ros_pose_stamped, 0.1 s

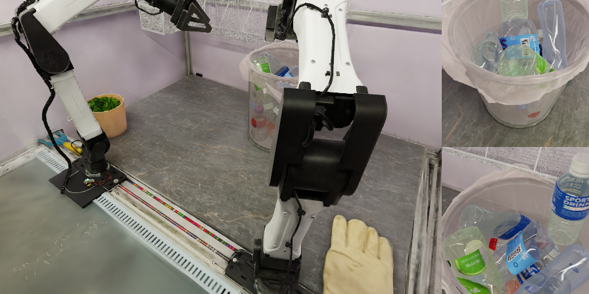R 369 -128 408, 81 38 -44, 42 -91 -2, 92. L 345 124 399, 56 -66 -50, -76 -65 1, 91. Camera -255 -355 577, 63 45 -63, 58 -82 0
right_pose: {position: {x: 0.3687, y: -0.1282, z: 0.4084}, orientation: {x: -0.830, y: -0.177, z: -0.515, w: 0.122}}
right_gripper: {position: 0.0917}
left_pose: {position: {x: 0.3446, y: 0.1240, z: 0.3990}, orientation: {x: 0.790, y: -0.358, z: 0.451, w: 0.211}}
left_gripper: {position: 0.0912}

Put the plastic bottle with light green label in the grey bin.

right_pose: {position: {x: 0.3531, y: -0.1432, z: 0.4047}, orientation: {x: -0.862, y: -0.185, z: -0.461, w: 0.106}}
right_gripper: {position: 0.0924}
left_pose: {position: {x: 0.3446, y: 0.1240, z: 0.3990}, orientation: {x: 0.790, y: -0.358, z: 0.451, w: 0.212}}
left_gripper: {position: 0.0919}
